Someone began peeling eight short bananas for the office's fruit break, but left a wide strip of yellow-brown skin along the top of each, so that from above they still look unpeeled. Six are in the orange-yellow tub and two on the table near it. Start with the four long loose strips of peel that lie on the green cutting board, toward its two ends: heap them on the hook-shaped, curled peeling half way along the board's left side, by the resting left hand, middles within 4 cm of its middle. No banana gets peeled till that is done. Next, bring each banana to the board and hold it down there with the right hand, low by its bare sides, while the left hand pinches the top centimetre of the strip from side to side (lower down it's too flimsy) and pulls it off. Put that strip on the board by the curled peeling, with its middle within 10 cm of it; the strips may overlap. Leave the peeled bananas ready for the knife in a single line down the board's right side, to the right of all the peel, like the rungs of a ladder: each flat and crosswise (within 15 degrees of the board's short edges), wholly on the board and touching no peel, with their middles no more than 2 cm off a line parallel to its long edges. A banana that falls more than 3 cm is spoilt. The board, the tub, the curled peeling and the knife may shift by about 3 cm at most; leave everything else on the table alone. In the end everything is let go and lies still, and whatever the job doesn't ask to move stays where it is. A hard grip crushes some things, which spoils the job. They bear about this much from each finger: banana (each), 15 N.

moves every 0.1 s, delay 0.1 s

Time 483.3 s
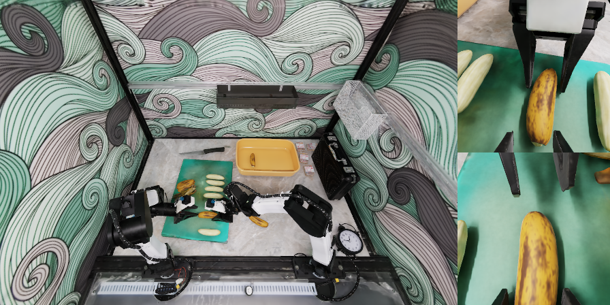C549 R484717337425566498499502600042 L467707339586548516517502402030

R500500503
R500500503
R500500502
hold
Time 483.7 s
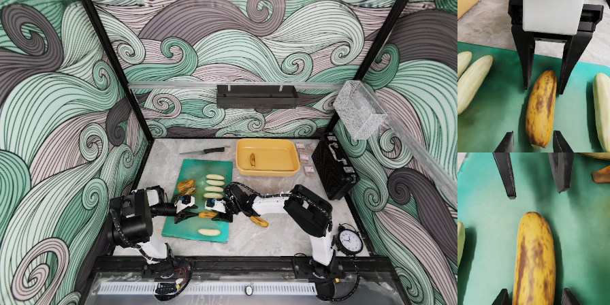C549 R484717338424565499500502600042 L467707339587547516517501402030

hold
hold
R500500500500500500495
R500500500500500500495
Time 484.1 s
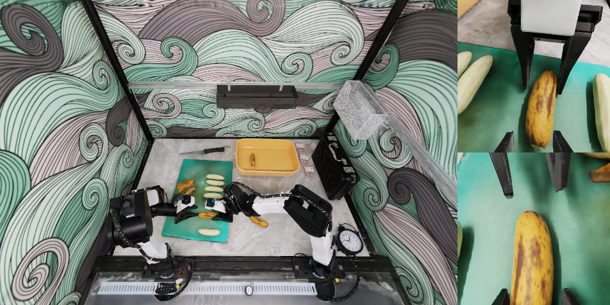C549 R484717338425566500501502600040 L467707339587547516517501402030

R500500500500500500495
R500500500500500500495
R500500500500500500495
R500500500500500500495
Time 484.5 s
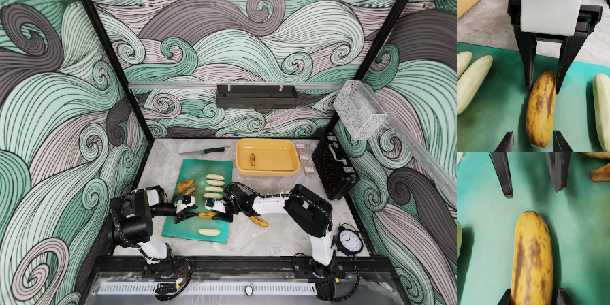C549 R484717338425566500501502600032 L467707339587547516517501402030

R500500500500500500495
R500500500500500500495
R500500500500500500495
R500500500500500500495
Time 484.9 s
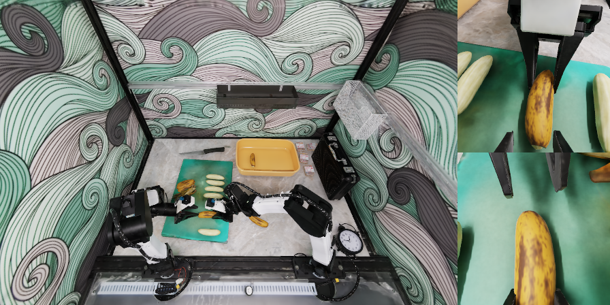C549 R484717338425566500501502600026 L467707339587547516517501402030

R500500500500500500495
hold
hold
hold
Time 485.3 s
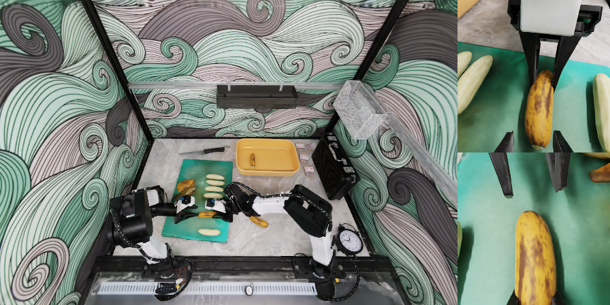C549 R484717338425566500501502600023 L467707339587547516517501402030

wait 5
R500501500 L507501500501503499500
R500502500 L515503499503506497500
L519504499504508496500
L518503500504507495500
L515502501504505495500
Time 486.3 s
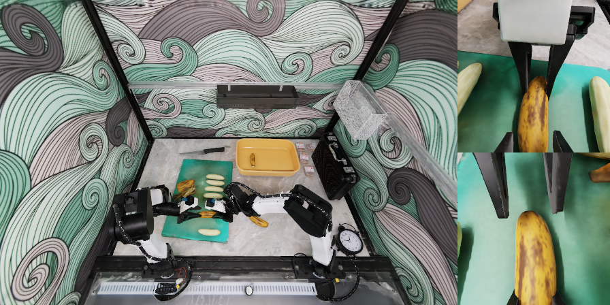C549 R484717338425566500501502600023 L472708338589545509509501400030

L509500502504503496500
R500502499 L506502502503501497500
R501502499 L505504502502500498500
R501502499 L505506501
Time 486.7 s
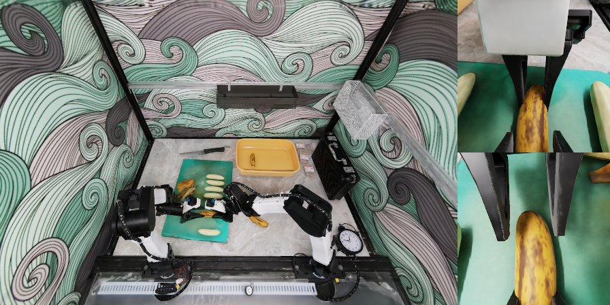C549 R484717338424565500501501600023 L475709339590543507506504400030

R501502499 L504507501
R501502499 L503507502
R501502499 L502507502
R501502499 L502504501
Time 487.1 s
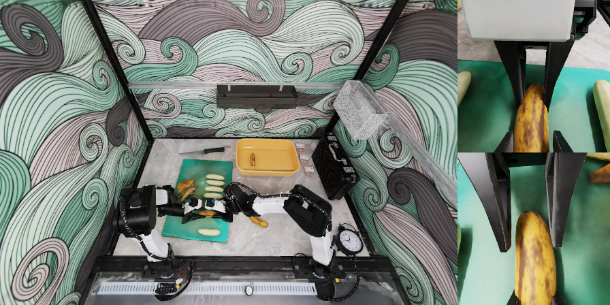C549 R484717338424565500501501600023 L476712339590543507506503400030

L501502501
L501500501502499499495
R501502499 L501499500501500498495
L501499500501500498495
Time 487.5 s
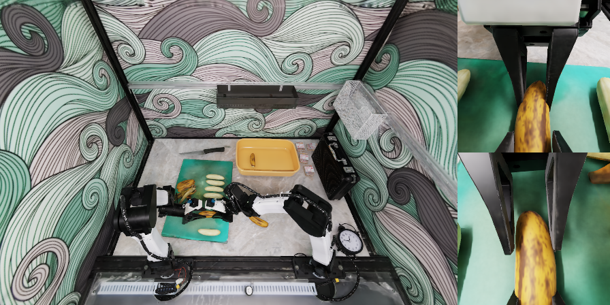C549 R484717338424565500501501600023 L476712339590543507506504400026

L501499500501500499495
L501499500501500499495
L500499500501500499495
L500499500501500500495
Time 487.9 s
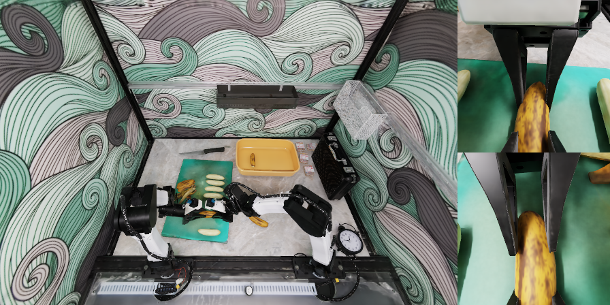C549 R484717338424565500501501600023 L476712339591542508507504400020

L500499500501500500495
L500500500501500500495
L500500500500500500495
L500500499500500500495
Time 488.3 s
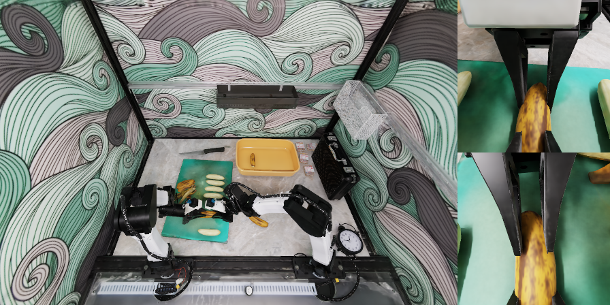C549 R484717338424565500501501600023 L476712339591541508507504400016

L500500499500500500495
L500500499500500500495
L500500499500500500508
hold
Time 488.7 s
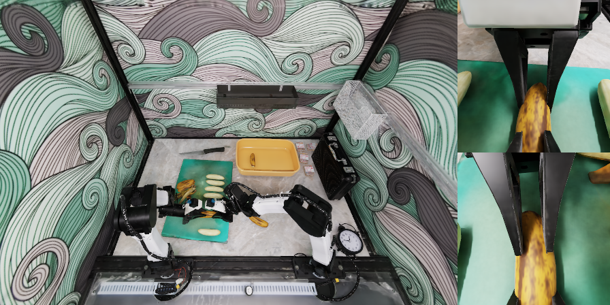C549 R484717338424565500501501600023 L476712339591541508507505400015

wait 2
L500496499
R501502500 L499493499
R501502500 L499490499
R501502500 L499488499
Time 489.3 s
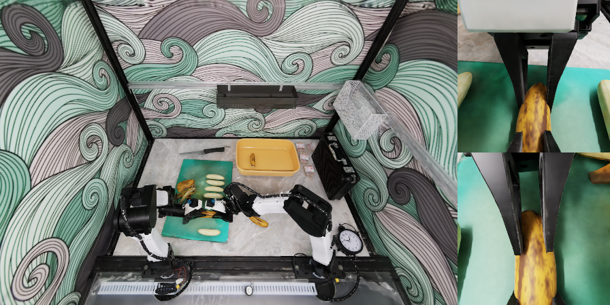C549 R484717338424565500501501600023 L476711339591541508507506400015

R501502499 L496486499
L492485500
R501502500 L484484500499495502500
R501502500 L477484499499490504500
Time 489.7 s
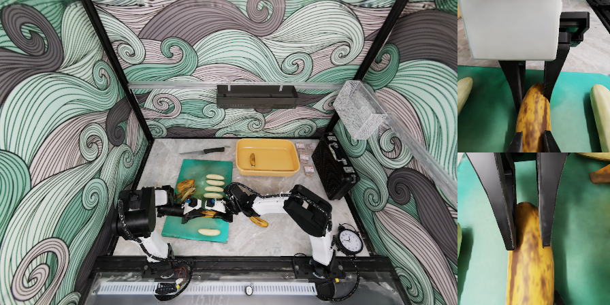C549 R484717338424565500501501600023 L475708338591541509507504400015

R501495500 L472483503499488506500
R501487500 L472487504497488507500
R501481500 L473490515495491506500
R501476500 L474489527495493506500
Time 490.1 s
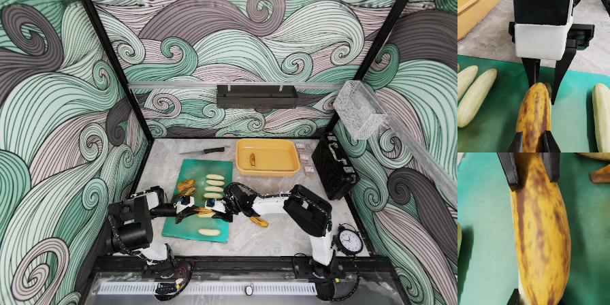C549 R484717338424565500501502600023 L467702340588543521521505402015

R501473500 L477489531497495505500
R500469496 L476495533495494504500
R498464494501502502500 L476501533493494503500
R496462493502502504500 L475503534493494503500
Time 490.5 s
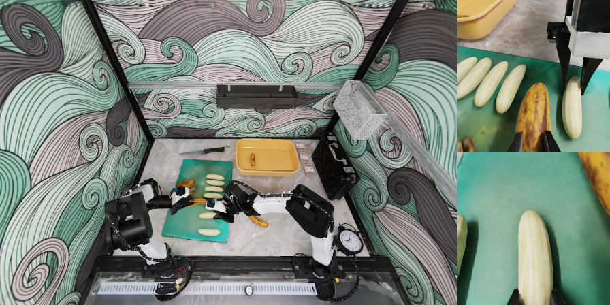C549 R487717337428570498502505600023 L461699350586545526526506404015

R494462485502504506500 L474503537495494504500
R492463476502506508500 L473503538495493504500
R491464474502506509500 L474504537495493504500
R487466484504505510500 L473504538495493504500
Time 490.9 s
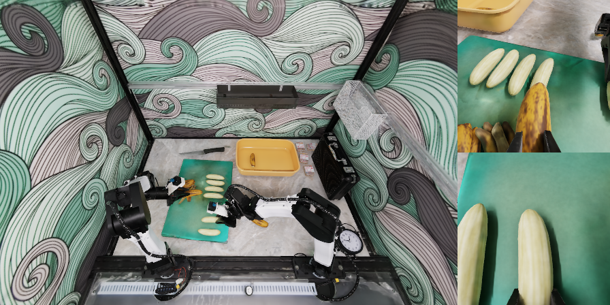C549 R490716328432573498507508599023 L454698362584546530531505405015

R485468497505505511500 L472505540495493504500
R484470503505504512500 L473505539496493504500
R485474504505502512500 L474511536495493504500
R485478504505501511500 L476515531496493504500
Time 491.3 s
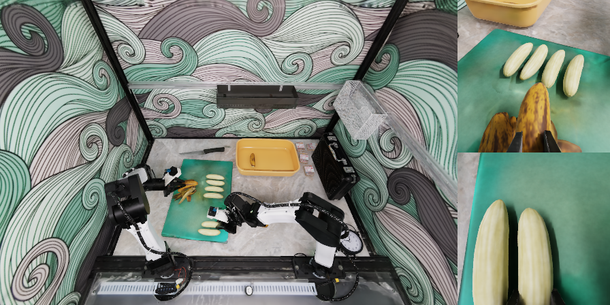C549 R490717326431572501510508599023 L448699373582547533536503407015

R486479503505500510500 L479516526496494504500
R486482503505500509500 L483519519498495504500
R486485503505500508500 L486520515499497504500
R487487503504500508500 L488521513500498504500
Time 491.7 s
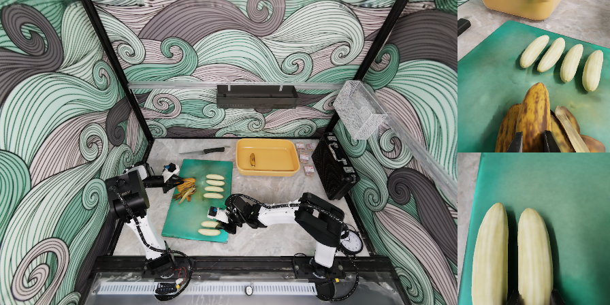C549 R489717326429570502511508599023 L445703377580548534539500408015

R487488503504500507500 L489520511499498504500
R488490502503499506500 L489517510500498504500
R489492501503499506500 L490515509500498504500
R490493501503499505500 L490516508500498504500
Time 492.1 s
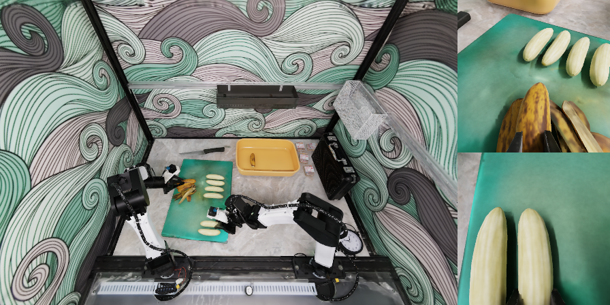C549 R488717327427569503510507599023 L445706379580548535539500408015

R492495501503500504500 L491518506499498504500
R493497500502500504500 L491519505499498503500
R494497499502500503500 L492517504499498503500
R494497499502500503500 L492515503498498503500
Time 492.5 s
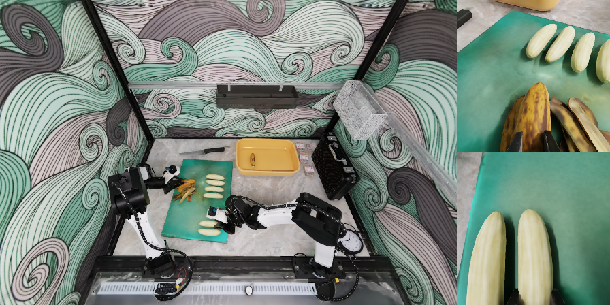C549 R487717327426567504510506599023 L444709379580549535540501408015

R495497499 L493511503498498503500
R495497499 L492510503498498503500
R495496499 L493510503498498503500
R496496499 L493510503498499503500
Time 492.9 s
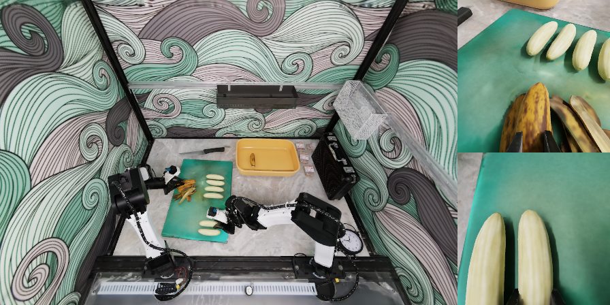C549 R487717327425566504510506599023 L444709380580549536540501408015

R496496499 L494509502498499503500
R496496499 L495506502
R496496499 L496501503
R496496499 L498498504
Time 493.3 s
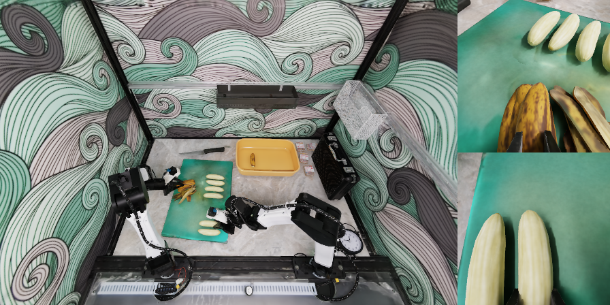C549 R487717327425566505511505599023 L443712379578551535541500409015

R497497499 L499498503
R497497500 L500498502
R498497500
R498497500
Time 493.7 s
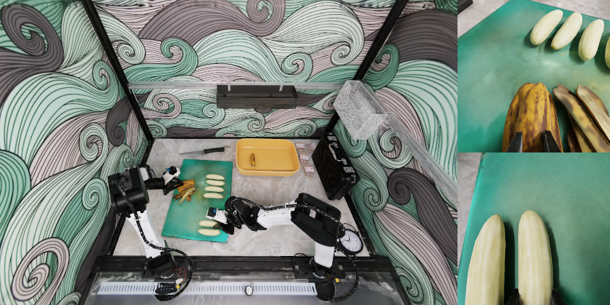C549 R487717327425566505511504599023 L442712380578552535541501409015

R498497500
R498497500
R498497500
R498497500
R498497500
R498497500
R498497500
R498497500
R498497500
R498497500
R498497500
R498497500
R498498500500499501511 L500499501501500499515
R498497500500499501511 L500499501500500499515
R499497500500499501507 L500499501500500499510
R499497502
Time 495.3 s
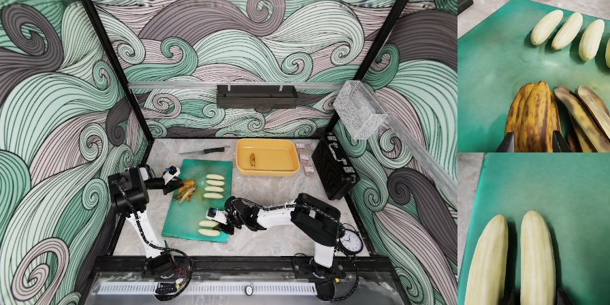C549 R486717326425566504510505599033 L442711380578552536541501409029

R499497502
R499497503 L501501498
R500489503 L501494498
R500480503 L501488498
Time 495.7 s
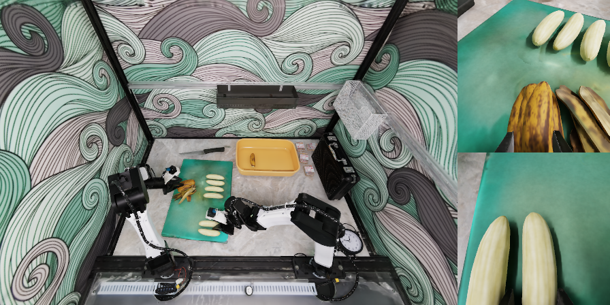C549 R486716326425566504510505599033 L442711380578552536541501409029

R501471503 L501478499
R502460503 L501470499
R502450503501501501507 L501468499
R503448502501500500507 L501468498
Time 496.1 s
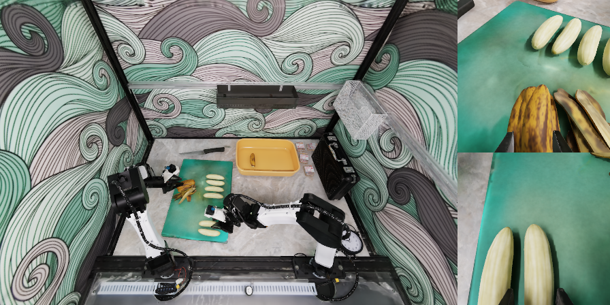C549 R485708327424565504509505599036 L442708381578552534541499409029

R506452502 L501471498
R513459511499505497500 L501478498
R520465519498509496500 L501483498
R521475519498509496500 L501486499
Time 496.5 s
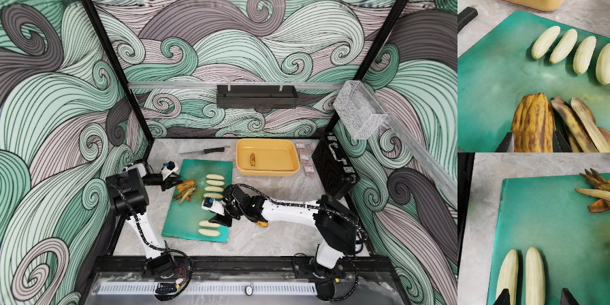C549 R484694329424565505511505599040 L442704380579552534541498409029

R523484526498513496500 L501486499503500501500
R526491532498516496500 L500488500503500501500
R527493538499518496500 L500492500
R527492542499520497500
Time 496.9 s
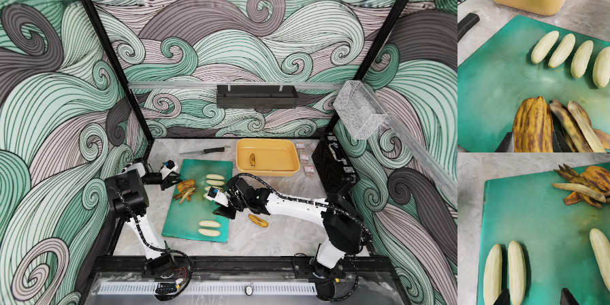C549 R490692338428568512523507597040 L442700380578551535541501409029

R526490543500521498500
R525490542500520498500
R526492544500521497500
R527493544500521497500
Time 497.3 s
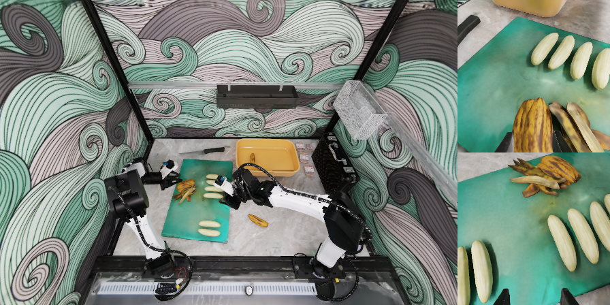C549 R497690351432569524540508591040 L442700380578551535541501409029

R527497543499521497500
R528502543498521496500
R528506544497522495500
R528506542497521495500
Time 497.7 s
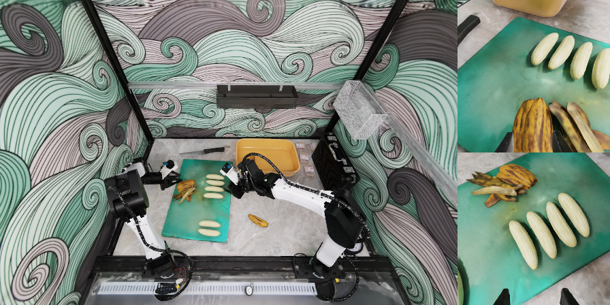C549 R503688364438570535557508582040 L442700380578551535541501409029

R529504543498521495500
R530503543498522495500
R529503542498521495500
R529504542498522495500
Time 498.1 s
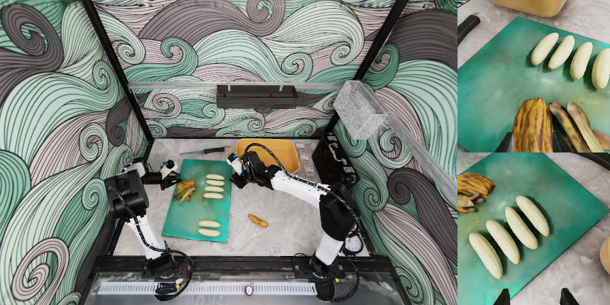C549 R509688377447572545571508570040 L442700380578551535541501409029

R531505542497522495500
R531505540497522495500
R532505540497522495500
R533505540497522495500
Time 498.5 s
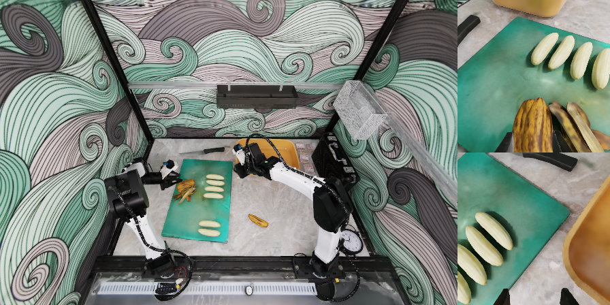C549 R515688390458574552583508555040 L442700380578551535541501409029

R532505539497522495500
R533506540497522494500
R534506539497522494500
R534507537496522494500
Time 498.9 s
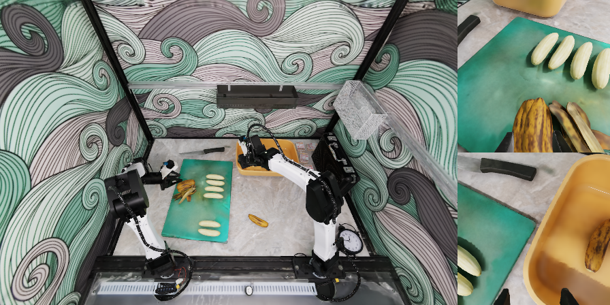C549 R521688404469576558592507539040 L442700380578551535541501409029

R535508537496523494500
R536508537496523494500
R535508534496522493500
R536516532495523493500
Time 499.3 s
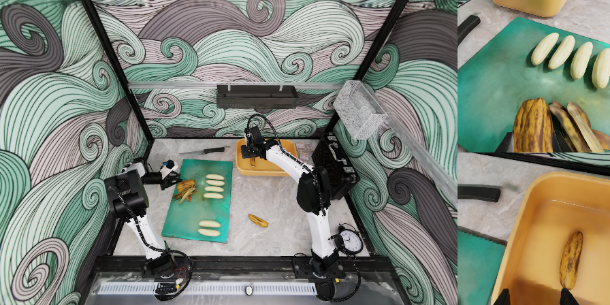C549 R527688417482577561598506521040 L442700380578551536541501409029

R536523529494525493500
R531523517495520493500
R526531506495514493500
R522532498496509494500
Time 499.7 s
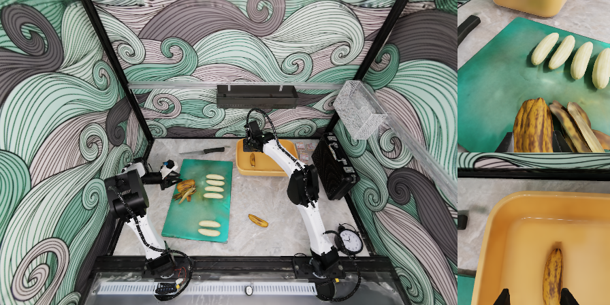C549 R533693426494579561600504504040 L442700380578551536541501409029

R518531499498506495500
R515529501499505496500
R513515504501504497500
R512510506503504498500
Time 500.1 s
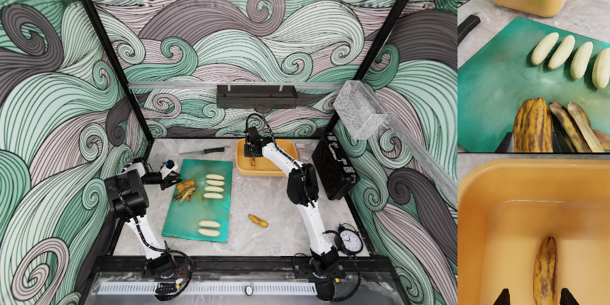C549 R535701424497582558600502503040 L442700380578551535541501409029

R511511504503504498500
R511514501501504497500
R511510501502504497500
R509506502503504498500
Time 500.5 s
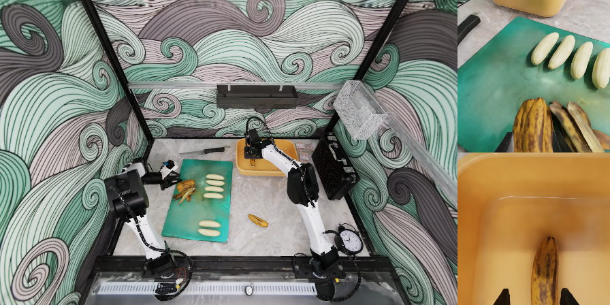C549 R535705424497581558600502502040 L442700380578551535541501409029

R510509501502504497500
R510507501502504497500
R510502502503504497500
R510502501502504497500
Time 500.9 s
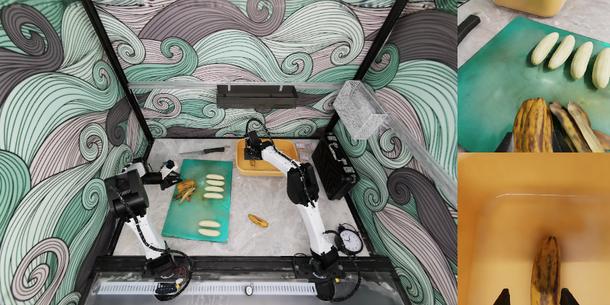C549 R535708424497581558600503502040 L442700380578551535541501409029

R511500501502504497500
R511498501502504497500
R511498501502504497500
R511499501501504497500
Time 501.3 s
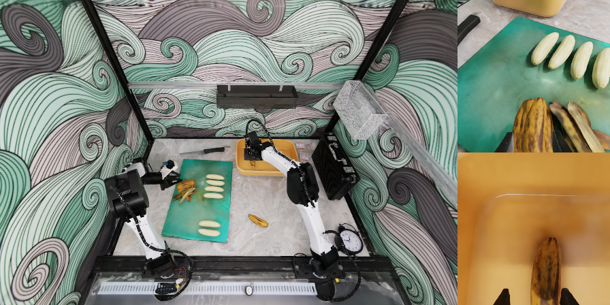C549 R536708424497581558600502502040 L442700380578551535541501409029

R509497500501503498500
R506495501
R504496500
R503494501
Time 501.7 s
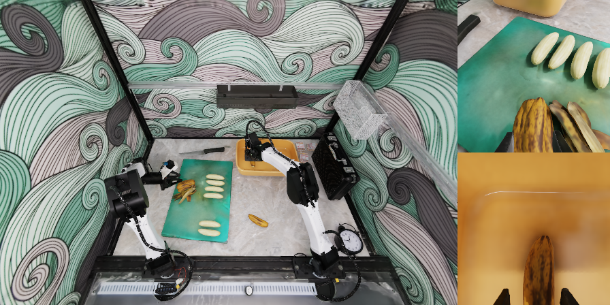C549 R537710424501581558600500499040 L442700380578551535541501409029

R501493501
R500493501
R499493501
R499495500
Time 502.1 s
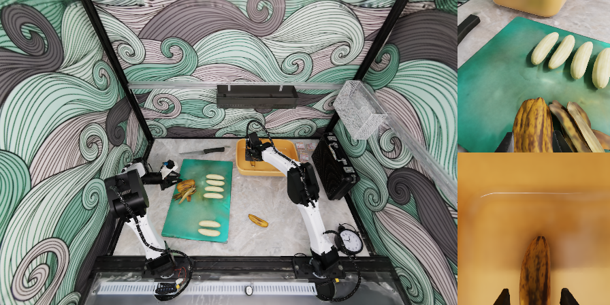C549 R538709424501581559600500499040 L442700380578551535541501409029

R499498500
hold
hold
hold
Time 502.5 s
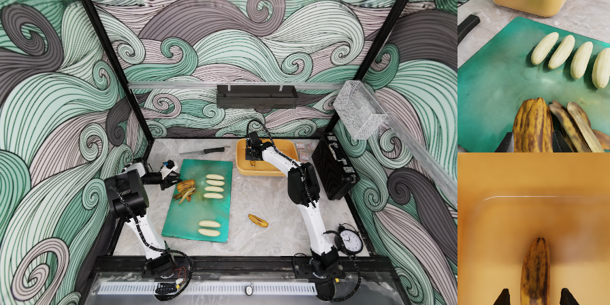C549 R538708424501580559600500499040 L442700380578551535541501409029

R499504500
R500507500
R500508500
R501510500500501500500
R500510501
R500510501
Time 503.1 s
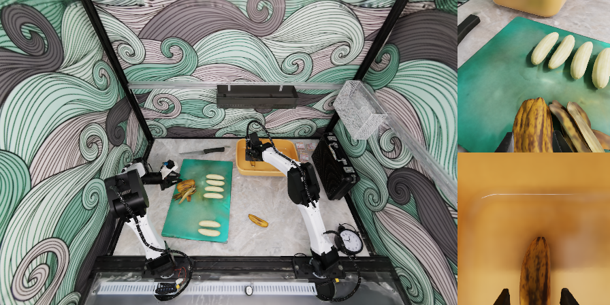C549 R538709424501580560600500499040 L442700380578551535541501409029

R500511500
R501513500
R501513499
R500513500
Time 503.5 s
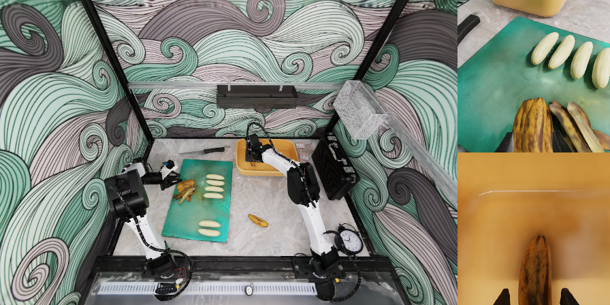C549 R538712424501580560600501498040 L442700380578551535541501409029

R500513500
R500512500
R500514499
R500515499
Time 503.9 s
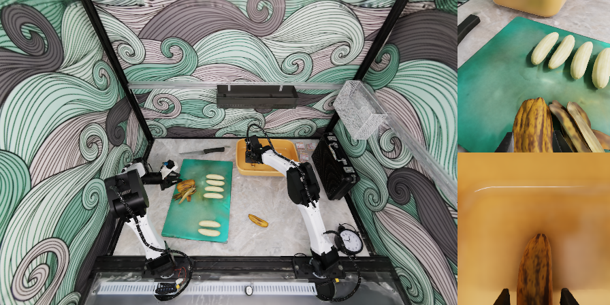C549 R538713424500580560600501498040 L442700380578551535541501409029

R500515499
R500516499
R500516499
R500516499
